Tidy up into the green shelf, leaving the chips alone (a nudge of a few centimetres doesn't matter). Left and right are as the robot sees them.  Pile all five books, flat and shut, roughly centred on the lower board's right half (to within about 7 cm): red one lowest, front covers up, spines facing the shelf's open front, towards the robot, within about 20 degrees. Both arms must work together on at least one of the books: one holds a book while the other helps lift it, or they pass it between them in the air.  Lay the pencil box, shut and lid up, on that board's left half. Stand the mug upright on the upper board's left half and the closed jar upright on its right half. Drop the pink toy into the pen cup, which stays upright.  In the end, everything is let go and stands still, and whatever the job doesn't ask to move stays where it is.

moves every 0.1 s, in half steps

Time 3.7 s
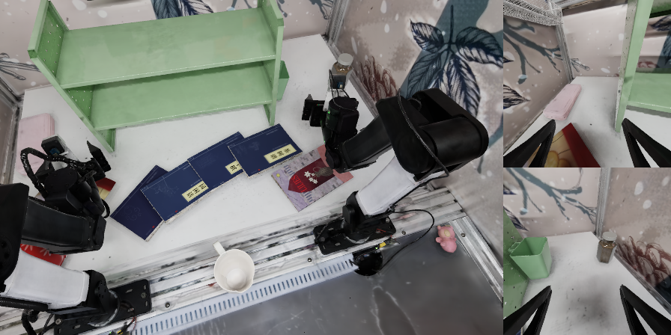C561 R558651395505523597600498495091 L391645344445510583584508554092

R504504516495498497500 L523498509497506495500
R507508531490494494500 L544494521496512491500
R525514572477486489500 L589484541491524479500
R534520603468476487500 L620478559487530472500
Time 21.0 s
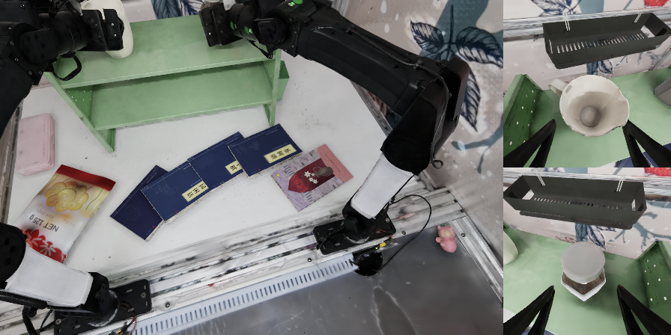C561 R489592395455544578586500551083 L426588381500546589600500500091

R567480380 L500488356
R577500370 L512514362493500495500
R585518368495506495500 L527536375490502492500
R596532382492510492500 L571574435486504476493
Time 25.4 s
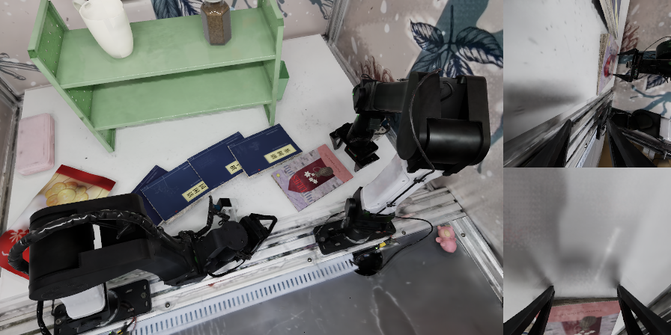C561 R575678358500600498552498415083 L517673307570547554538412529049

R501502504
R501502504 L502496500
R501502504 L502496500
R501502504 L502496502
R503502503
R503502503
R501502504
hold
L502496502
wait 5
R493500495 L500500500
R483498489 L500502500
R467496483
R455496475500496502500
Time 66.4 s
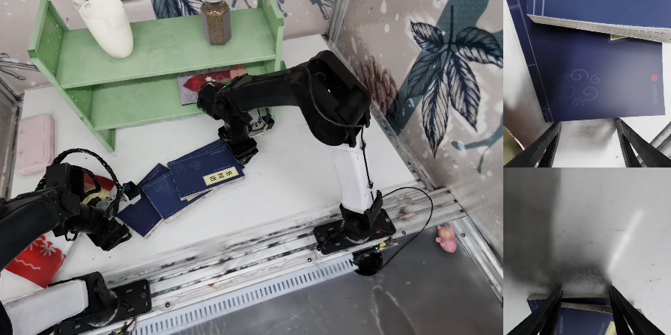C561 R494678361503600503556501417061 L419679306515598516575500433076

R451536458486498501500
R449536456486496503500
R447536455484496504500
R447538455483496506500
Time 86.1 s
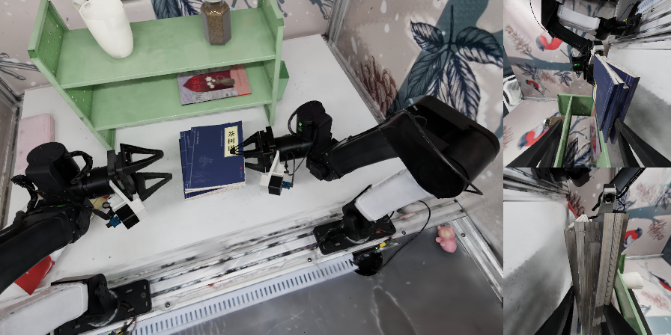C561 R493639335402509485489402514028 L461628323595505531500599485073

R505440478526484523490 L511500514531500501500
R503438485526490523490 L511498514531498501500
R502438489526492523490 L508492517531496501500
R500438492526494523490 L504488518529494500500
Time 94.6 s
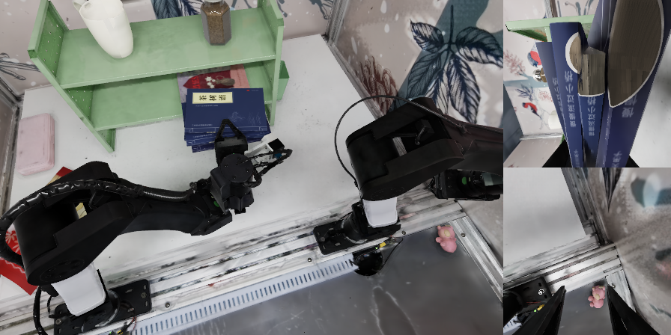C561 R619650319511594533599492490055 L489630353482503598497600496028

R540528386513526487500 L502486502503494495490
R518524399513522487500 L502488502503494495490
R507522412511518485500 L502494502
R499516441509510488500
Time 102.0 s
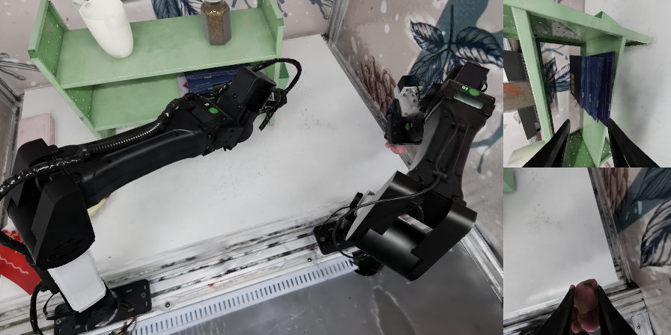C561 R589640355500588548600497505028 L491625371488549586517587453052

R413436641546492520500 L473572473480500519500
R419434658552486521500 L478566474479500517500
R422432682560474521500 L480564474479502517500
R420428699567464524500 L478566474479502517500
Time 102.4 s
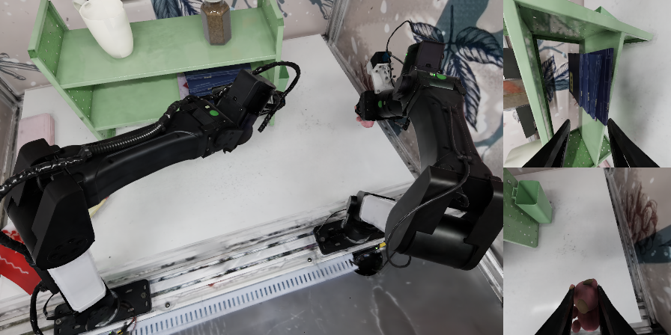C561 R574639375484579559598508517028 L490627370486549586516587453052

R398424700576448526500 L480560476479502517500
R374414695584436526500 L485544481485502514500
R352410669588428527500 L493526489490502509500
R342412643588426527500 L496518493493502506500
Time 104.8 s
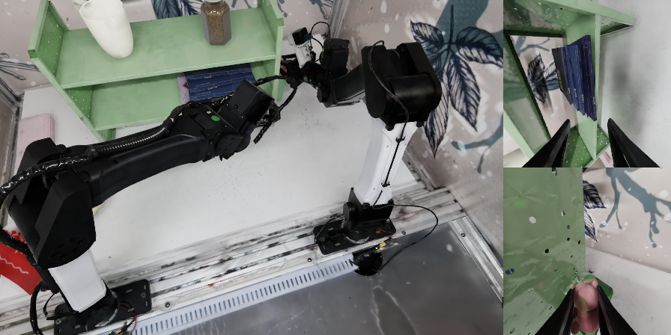C561 R524643424428521567568502573027 L487634367483555582510583446052

R499496504
hold
hold
hold
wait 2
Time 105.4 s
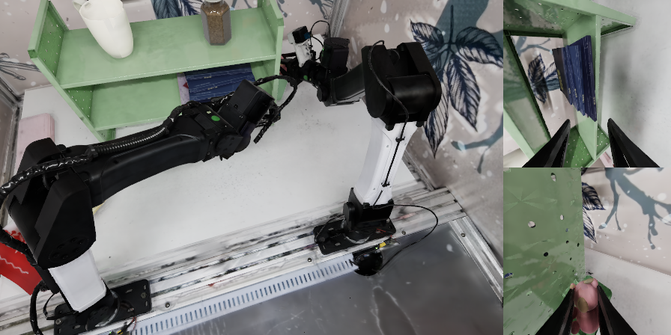C561 R524643424428520567568502573027 L488634367483555582510583446052

R500502498500498500523 L500498510504500499492
R500502498500498500523 L498500519508502500492
R506486492498500498515 L496502538516502500480
R513470487495500497500 L491506551523502501484
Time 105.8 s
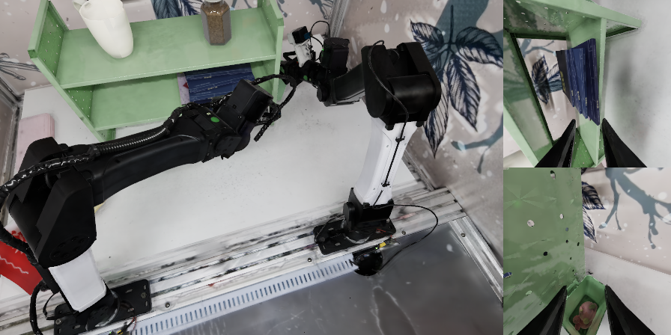C561 R524643424428521567568502573049 L488634370485552584510586449034

R530444471490500490500 L492506563525504501475
R544414457488498484500 L493500569527504500483
R557406446484498477500 L494490573527504500487
R562426439475496473500 L495488575524506499500
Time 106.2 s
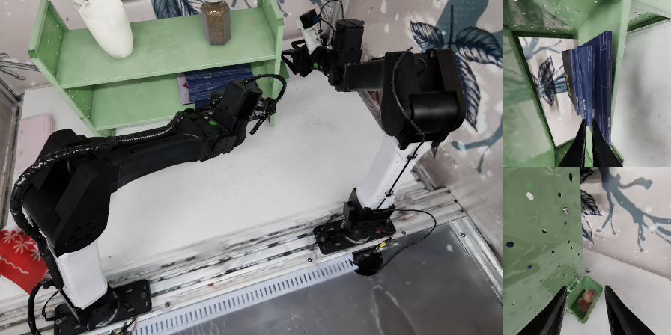C561 R530629421431527567569498572049 L486636380485542589508591458008

R561466427462496468500 L493490577518508498500
R561496418453496466500 L493490579514508499500
R550512421456496471500 L496486581512508497493
R541516427462496476500 L499478578511510495493
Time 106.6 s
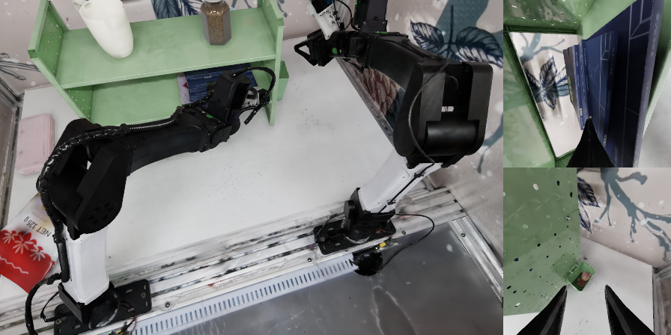C561 R538622414436546562569498573049 L483639392485538591506592462000

R524518443472496484500 L504484561507508494500
R515514458481498490500 L504492544501508494500
R510506471490498494500 L508502527497506495500
R509498477 L508510517493506495500
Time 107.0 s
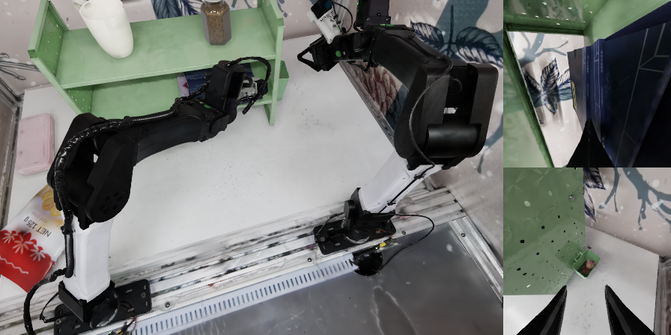C561 R540625410438555556567502574049 L482638399488537592507593463000

R509492484 L506516507491504498500
R509488486 L503522503491502498500
R508488488 L503516495493502497500
R505490493 L504510489495500495500
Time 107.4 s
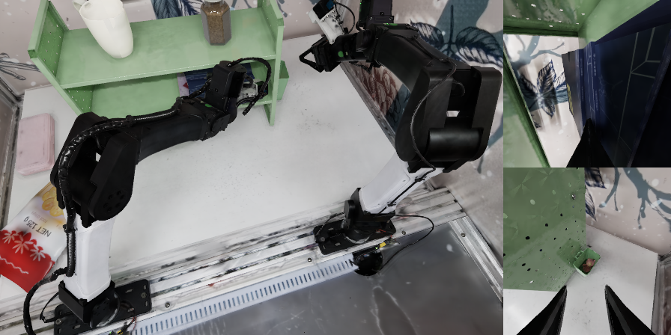C561 R541624408438555556568501574049 L483640399489540591506592461000

R499496496 L504508483495500495500
L505508476
L504508470
L504508462
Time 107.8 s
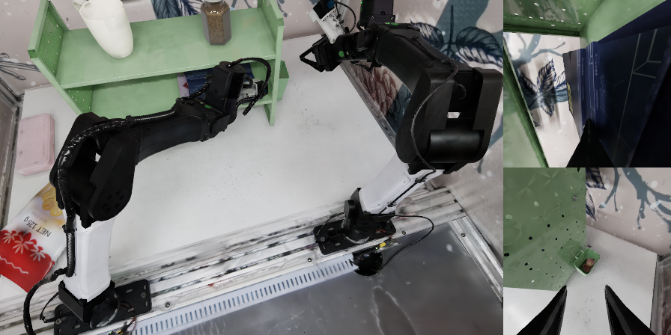C561 R541624408438555556568501574049 L483640399489539591508592462000

L507510457494502499500
L507510457494502501500
L507510457494502501500
L507510457494500501500
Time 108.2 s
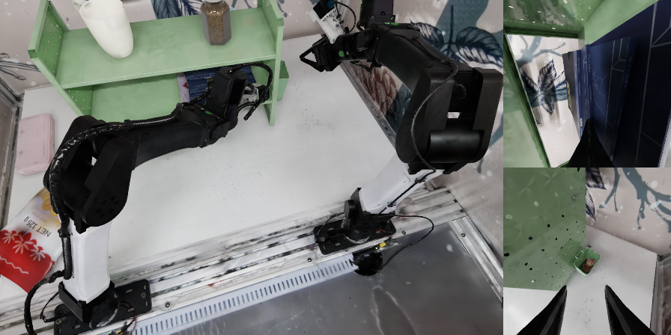C561 R541624408438555556568501574049 L484641394489539591507592462000

L505502460494500501500
L504480464
L505466458496500499514
L503452452498500498506
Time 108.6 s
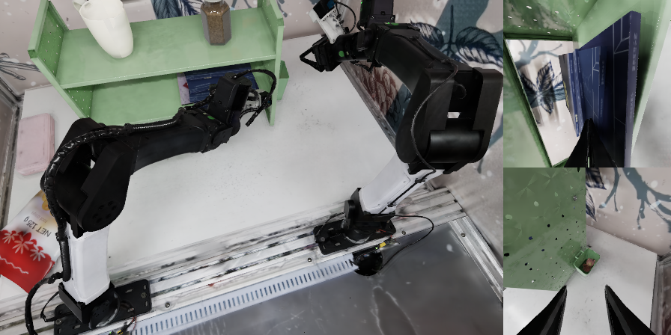C561 R541624408438555556568501574049 L485640390489540591506591460006

L507448431493498497511
L509456412489496496505
L511460397487492495518
L508464390485490495512
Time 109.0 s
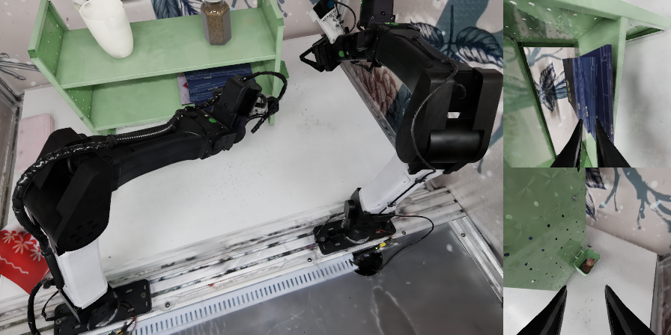C561 R541624408438555556568501574049 L489635379491545589507589456022

L499474406485490497511
L489482425487488497505
L481488453491488498500
L479488472496490499500
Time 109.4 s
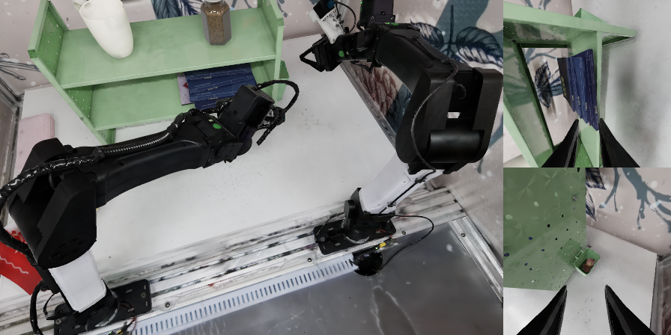C561 R541624408438555556568501574049 L491635369489551585508586450029

L482480484500492498500
L487476489502494498500
L490472490503496495500
L492470492505496495500
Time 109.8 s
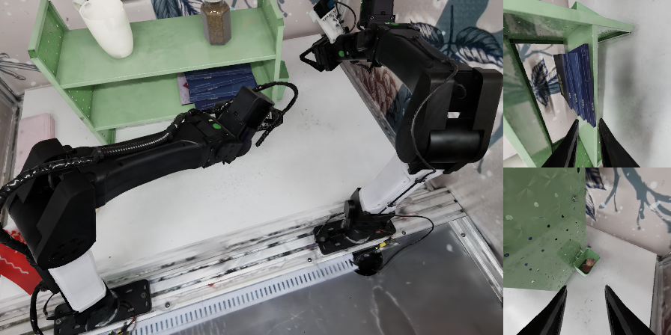C561 R541624408438555556568501574049 L490635368487552584508585449029

L494472493505498495500
L497480495
L499494496
L500506498
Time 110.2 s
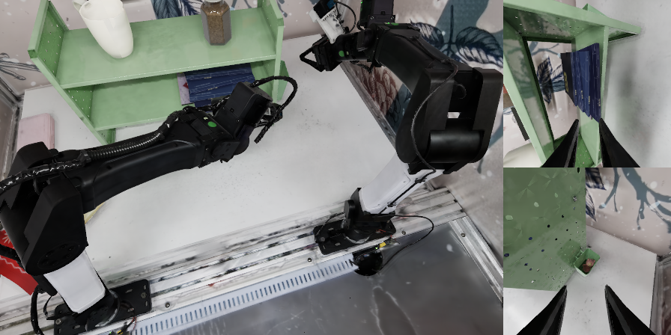C561 R541624408438555556568501574049 L489631367487550586511586451029

L500508498
L500508500
L500508500
L500508500
L500506500
L500504500
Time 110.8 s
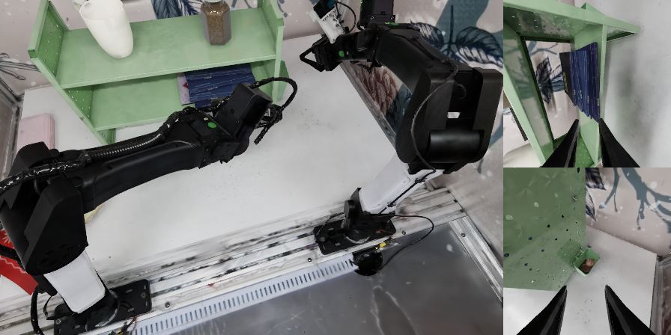C561 R541624408438555556568501574049 L489631367487550585511586451029

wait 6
L501508504502502502507
L501516506507504503507
L500526510513510503516
L500530518519512504513
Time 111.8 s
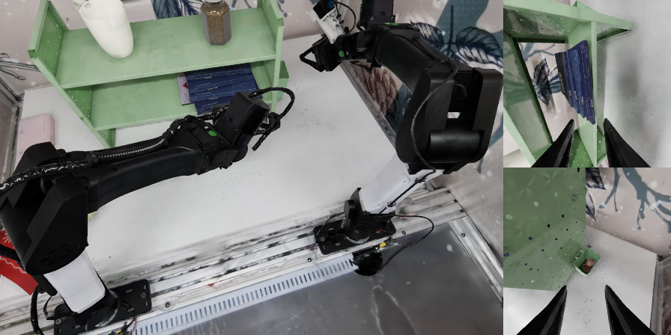C561 R541624408438555556568501574049 L488637366488550586506587451045

L501524524525516501519
L507512531530518497513
L509506539534518494519
L510504545534518494513
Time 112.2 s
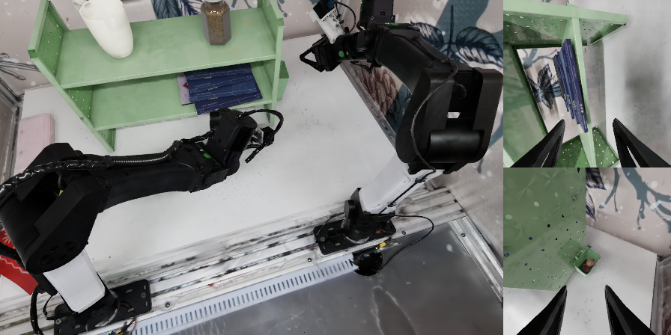C561 R541624408438555556568501574049 L487644368493541591499591459070

L510500561529514493508
L506498572523512495500
L503490584519508494500
L500484590519506494500
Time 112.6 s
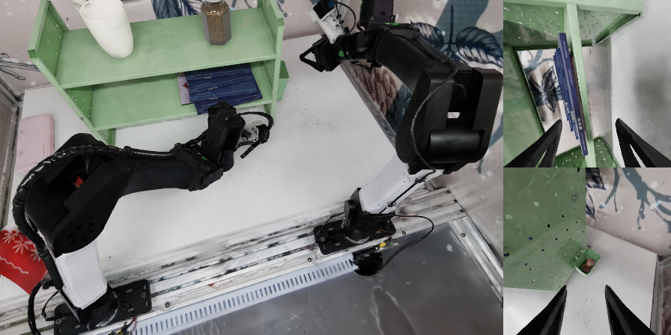C561 R541624408438555556568501574049 L485648377496534594497594466074

L503478596519506494500
L503480594517506494500
L503488584513506495500
L503494577511508495500
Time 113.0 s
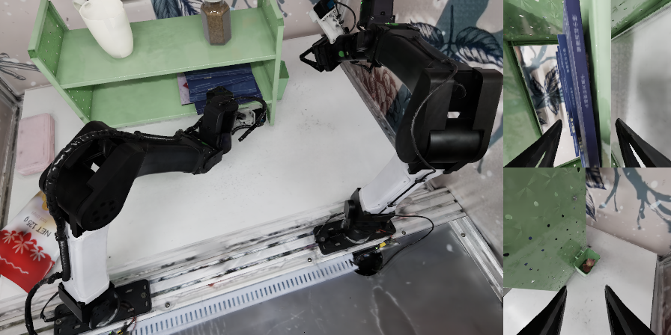C561 R541624408438555556568501574049 L483647390495528596499596472074

L506500560509508496500
L506506546507506496500
L507510531505506497500
L509512523505506497500
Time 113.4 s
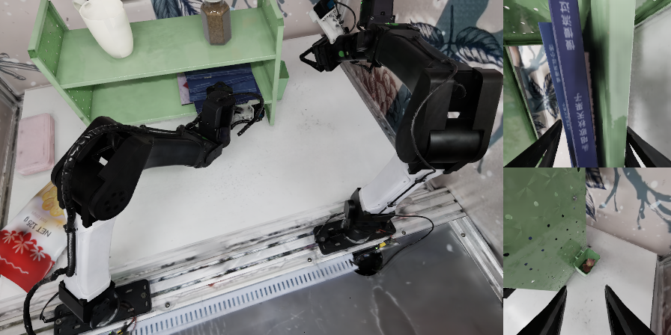C561 R541624408438555556568501574049 L482649395497527596498596473074

L506518519505504497500
L506524517503504497500
L504520516
L503516514
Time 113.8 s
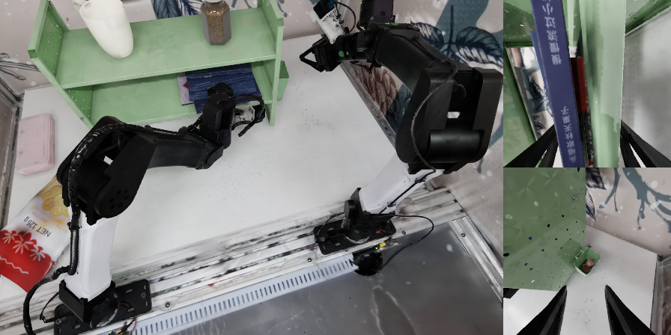C561 R541624408438555556568501574049 L483650395498525597499597475074

L501516514
L501516512
L500514510
L499514506
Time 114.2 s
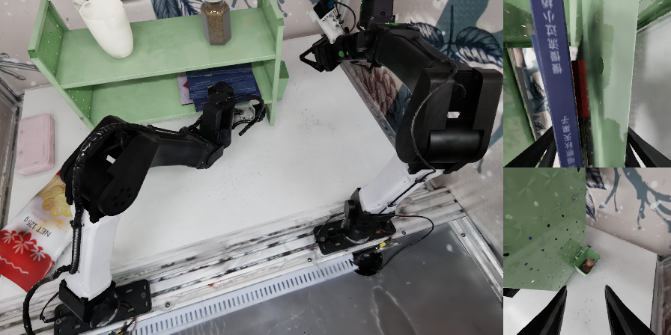C561 R541624408438555556568501574049 L484650396499523597500597477074

L498514502
L498514502
L498514500
L498514500
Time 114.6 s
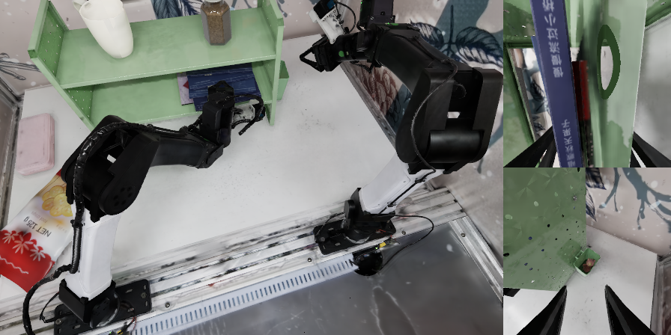C561 R541624408438555556568501574049 L484650397499523597500597477074

L498514498
L498514498
L500514490
L500514484
L502514475
L503514469
L504514462
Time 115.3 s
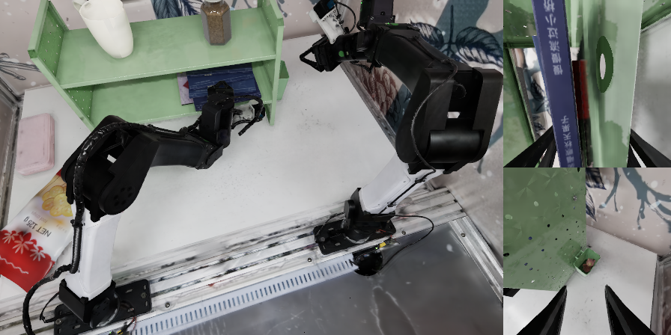C561 R541624408438555556568501574049 L484650397500522597501597478075

L501514459495498503500
L504516454493498504500
L507516451493498504500
L509516449493498504500
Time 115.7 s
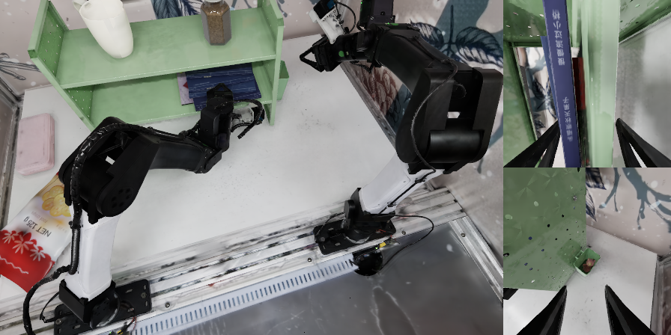C561 R541624408438555556568501574049 L483650394500521598502598479075

L510516446491498504500
L511506448491498506500
L511496450491500506500
L511482448491500506500
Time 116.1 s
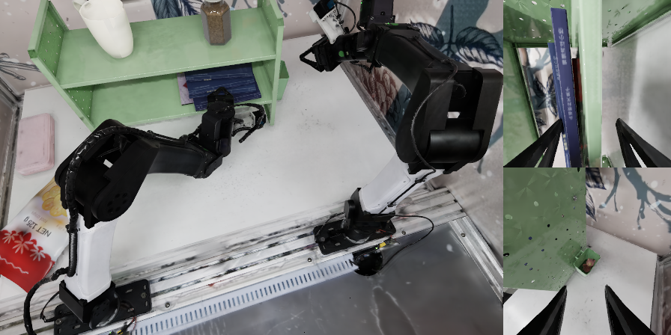C561 R541624408438555556568501574049 L484650390499522597501597478075

L512470446493500504500
L518466426492500502500
L520446416497498497500
L518432408493496495495
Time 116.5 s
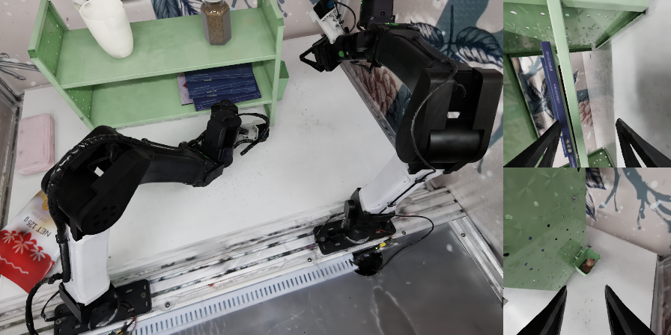C561 R541624408438555556568501574049 L487653380501532595494595468074

L514408417492494492495
L507390431488492491490
L498386437481490490492
L497398451482490492493
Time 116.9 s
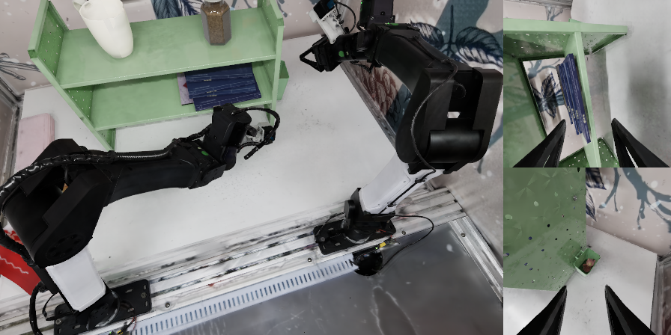C561 R541624408438555556568501574049 L489642371501542591496591458063

L495412460486490493500
L493442469493492495500
L492460475499494496500
L498458482505496495500
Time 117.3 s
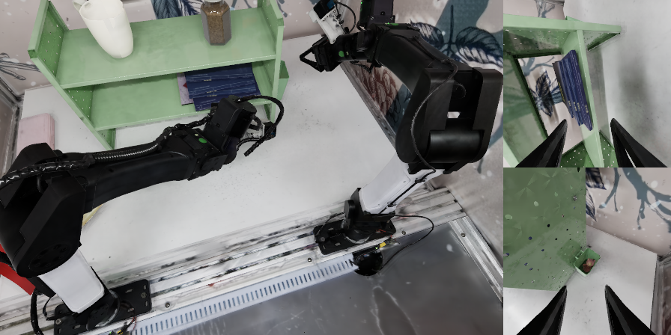C561 R541624408438555556568501574049 L488640368498551586495586449061

L504448489510496490500
L506442490514498489500
L509438494514498489500
L505442497514498489500
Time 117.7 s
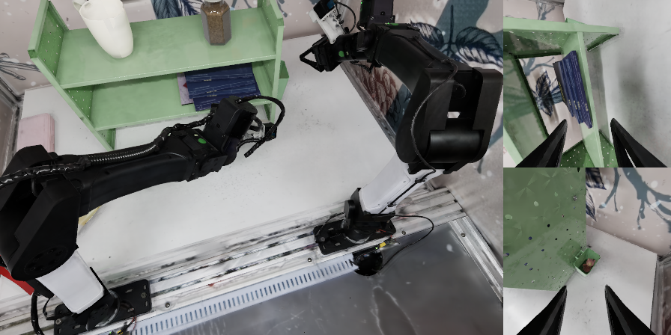C561 R541624408438555556568501574049 L489637366499550587496587450061

L502454500512496491500
L499474504509496494500
L501490504
L503496503
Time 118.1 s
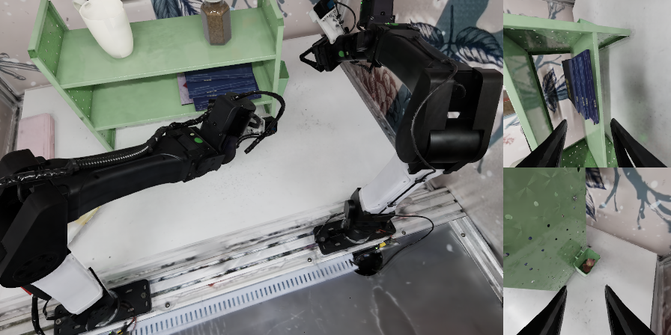C561 R541624408438555556568501574049 L489633366499546589500589454061

hold
hold
hold
hold
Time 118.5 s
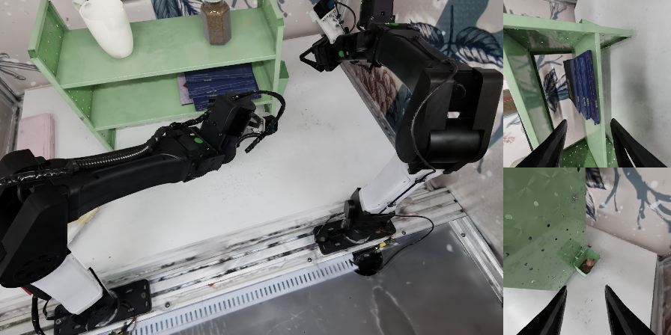C561 R541624408438555556568501574049 L489632366499545589500589455061

hold
L476504503495496495500
L450502505493492489500
L391502506488482476495
L337506504482474465495
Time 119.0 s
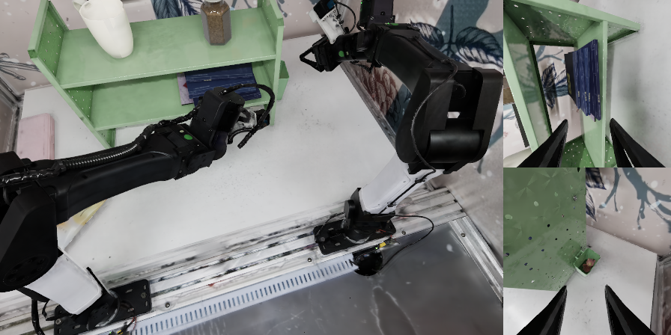C561 R541624408438555556568501574049 L480631368497547588510588454057

L302514486477466454493
L301524465475464444495
L315542435473464436492
L325554417472462432495
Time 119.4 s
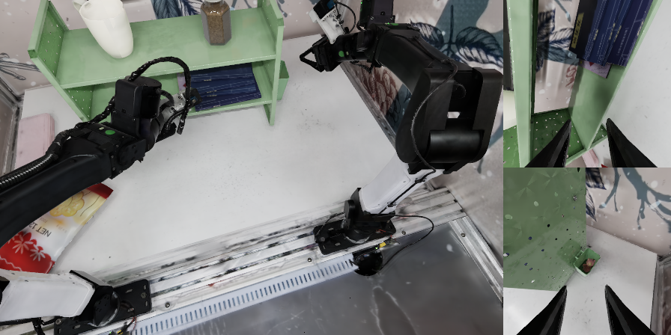C561 R541624408438555556568501574049 L443629364488553584545578457048

L342566390474458424492
L356572373477456417494
L387582364480454414500
L414586366484454411500
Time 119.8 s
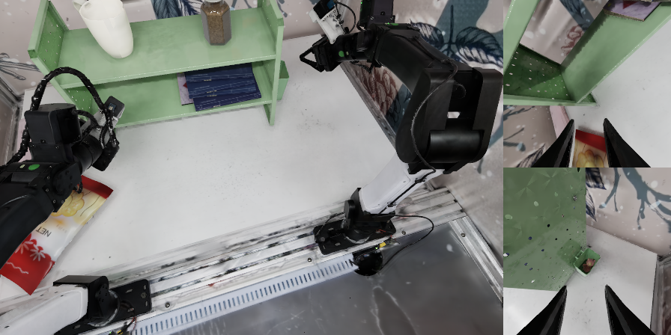C561 R541624408438555556568501574049 L415635346485560578581553475042

L431588395486458419500
L434586419485460423500
L423578460483462436500
L417572488483466444500
